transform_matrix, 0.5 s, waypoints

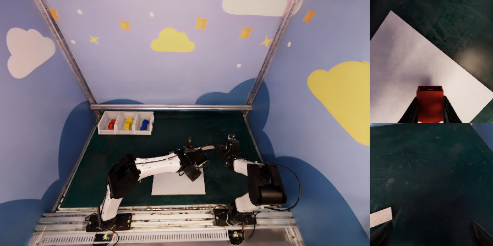R 368 -337 60, 77 -16 -62, -22 -98 -2, 97. L 211 -110 63, 21 -25 -94, -79 -61 -1, 31. Camera -156 -26 891, 67 -5 -74, -4 -100 3
right matrix: 0.602 -0.221 0.768 0.368 -0.154 -0.975 -0.160 -0.337 0.784 -0.022 -0.621 0.060; gripper: 0.097
left matrix: 0.573 -0.792 0.213 0.211 -0.750 -0.611 -0.255 -0.110 0.332 -0.014 -0.943 0.063; gripper: 0.031

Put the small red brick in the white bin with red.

right matrix: 0.601 -0.222 0.768 0.368 -0.155 -0.975 -0.160 -0.337 0.784 -0.023 -0.620 0.060
left matrix: 0.690 -0.616 0.379 0.321 -0.569 -0.786 -0.241 0.060 0.446 -0.050 -0.894 0.100; gripper: 0.026
